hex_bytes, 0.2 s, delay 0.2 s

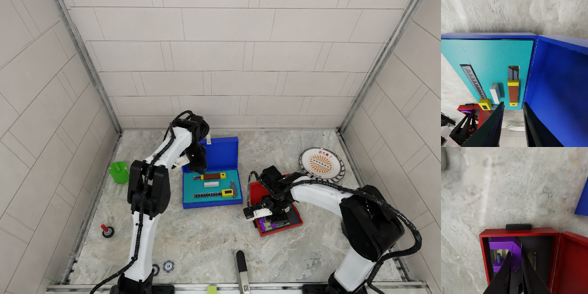R 179 854 376, -21 98 -4, -25 -1 97, 15. L -70 784 553, 21 98 2, -9 0 100, 31. Camera 886, 1 76 65, 100 -1 0

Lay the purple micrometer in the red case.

7F980E7F47EF80C7FCFFF800800800800800800AAB
